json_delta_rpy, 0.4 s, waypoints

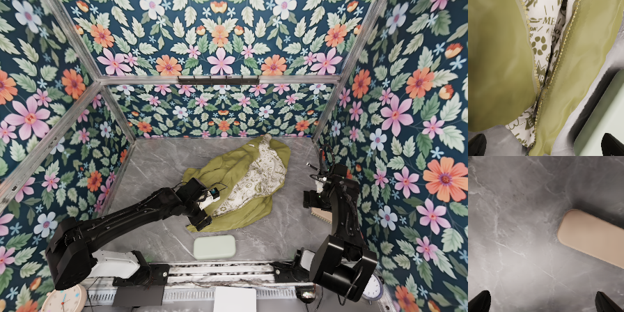R 214 -391 122, 20 -4 -98, -21 -98 0, 89. L 201 74 101, 22 -31 -92, -84 -55 -2, 92. Camera -121 -42 857, 64 -2 -77, -2 -100 0

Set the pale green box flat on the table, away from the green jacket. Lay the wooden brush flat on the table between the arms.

{"right": {"position": {"x": 1.9, "y": -34.8, "z": -20.7}, "rotation": {"roll": 1.0, "pitch": 4.2, "yaw": 24.0}, "grip": 0.95}, "left": {"position": {"x": -43.2, "y": -18.6, "z": -12.9}, "rotation": {"roll": 7.9, "pitch": 5.6, "yaw": -11.4}}}
